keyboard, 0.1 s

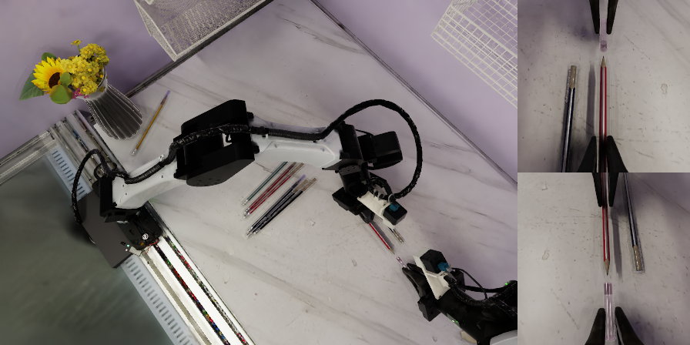R 329 749 9, -41 71 58, 82 2 57, 10. L 247 747 127, 38 72 -58, -82 -2 -57, 5. Camera 779, 0 96 30, 100 0 0

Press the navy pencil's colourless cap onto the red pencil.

R> a2 w3 x10 L> x5
